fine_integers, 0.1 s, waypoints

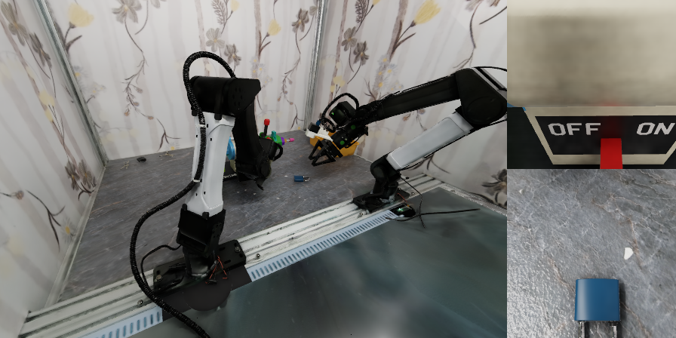R 201 -169 92, 31 64 -70, 88 -47 -4, 53. L 336 64 34, 90 0 -44, -1 -100 -2, 26. Camera -328 326 430, 80 -37 -48, -42 -91 0
20145,-16875,9210,-22071,-12880,-8915,5288,33572,6413,3394,-26571,265,-16498,2612

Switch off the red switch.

20117,-16861,9172,-22069,-12883,-8893,5360,33774,6805,4478,-26512,42,-16749,2564
